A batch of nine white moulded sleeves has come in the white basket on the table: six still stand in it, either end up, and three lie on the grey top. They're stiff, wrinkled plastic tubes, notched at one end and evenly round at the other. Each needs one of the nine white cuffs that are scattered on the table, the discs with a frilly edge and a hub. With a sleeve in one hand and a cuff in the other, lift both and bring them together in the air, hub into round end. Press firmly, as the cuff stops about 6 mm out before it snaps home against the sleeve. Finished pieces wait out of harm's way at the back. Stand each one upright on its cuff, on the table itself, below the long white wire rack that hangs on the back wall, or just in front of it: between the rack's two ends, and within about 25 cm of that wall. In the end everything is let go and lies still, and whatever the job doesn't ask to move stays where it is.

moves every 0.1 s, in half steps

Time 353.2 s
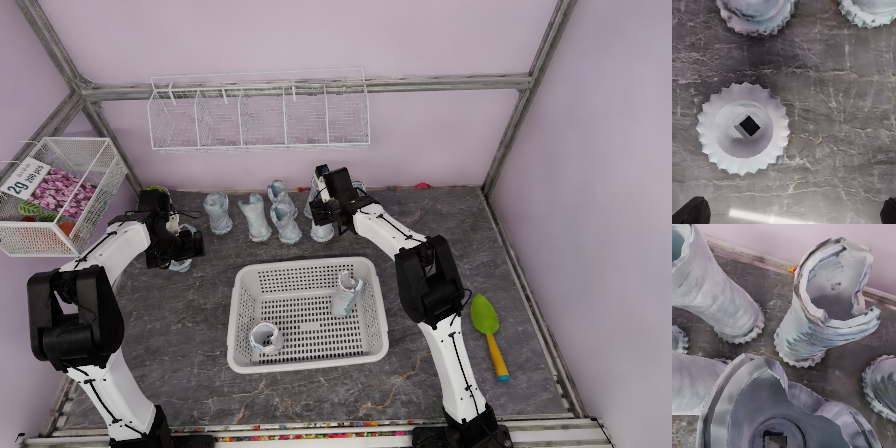C549 R489685423464567565590506544056 L398693387496593536596494526088

L458528475475482505500
L462526478477484504500
L467524475480486502500
L471518482485488502500
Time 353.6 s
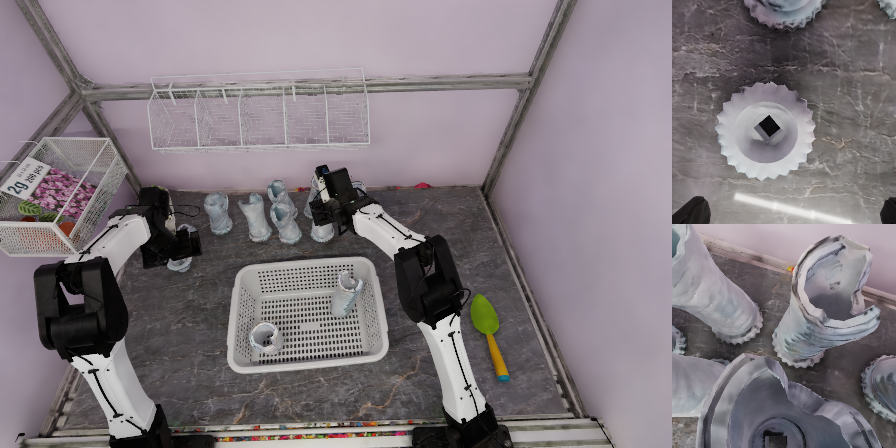C549 R489686424464567565590506544056 L395695387493595529595498530088

L476516486489490501500
L475514493491490500500
L477514492493492499500
L480514489493492499500
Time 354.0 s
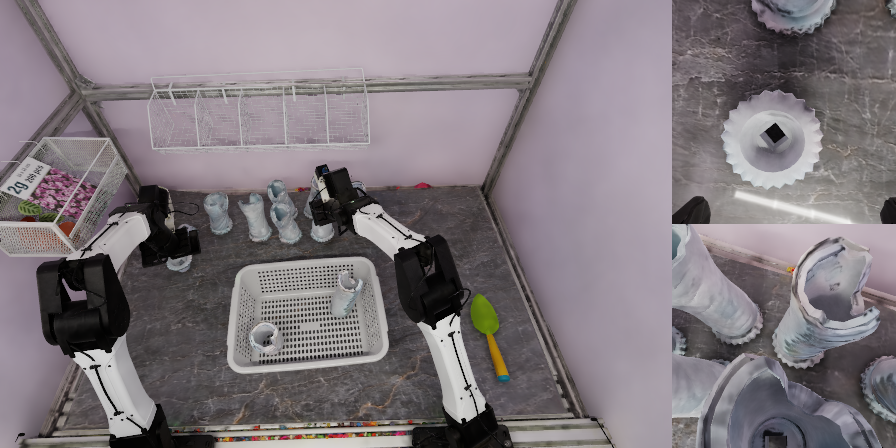C549 R489686424464567565590506544056 L393696389492596528595498532088

L482512485493492499500
L487512485493494499500
L487512485493494499500
L486512483493494499500
L486512483493494499500
L487510485494494501500
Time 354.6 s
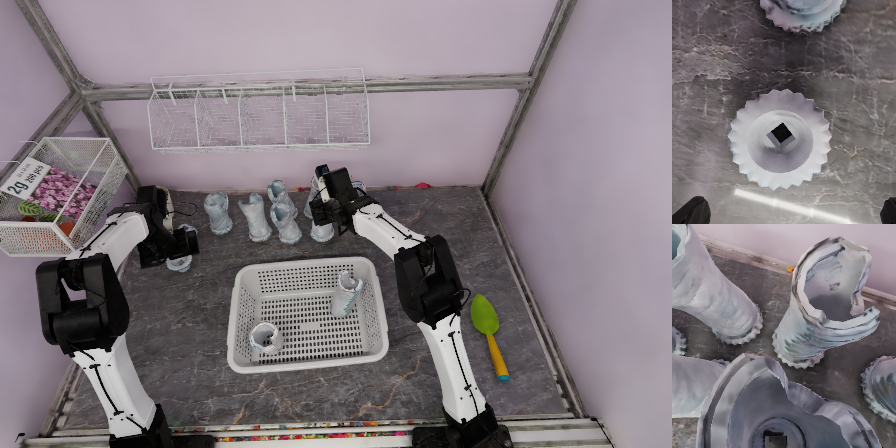C549 R489686424464567565590506543056 L392696388492596527594498533088

L493508488494496501500
L498506492
L501506493
hold
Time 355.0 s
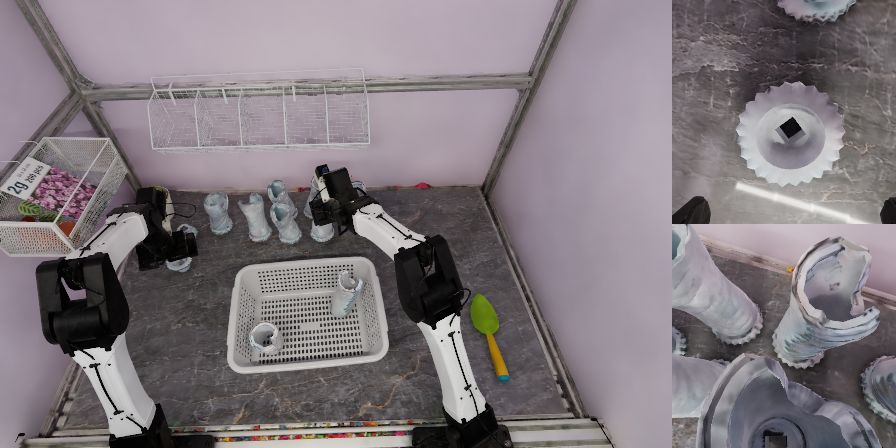C549 R489686424464567565590506543056 L391697387491597524594500535088

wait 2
R499504503503500501490 L499504510502500499500
R498512505504500502490 L496506518
R498522505 L491518528504500500500
R500538500 L487524537506500499500
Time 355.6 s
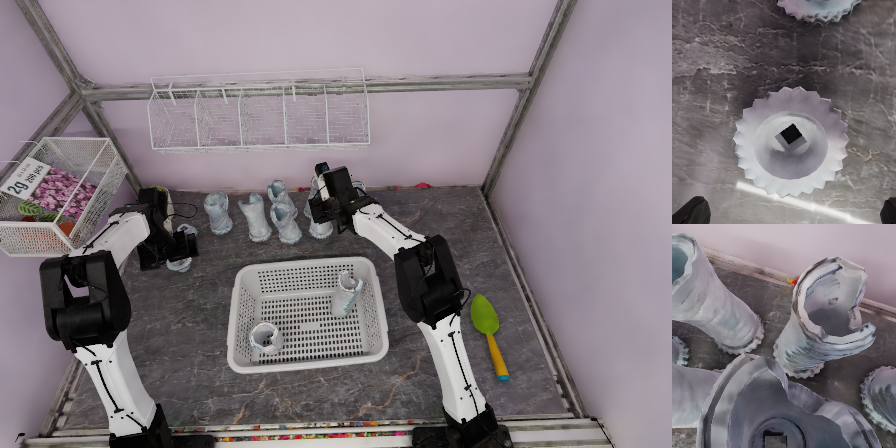C549 R488684425463563568590506544056 L391700388491597523594500535088

R502546495 L488516532507500501500
R504554491494500497490 L489514534509500500500
R506552490493500495490 L491510533509500500500
R506546490494500497490 L493508532509500500500
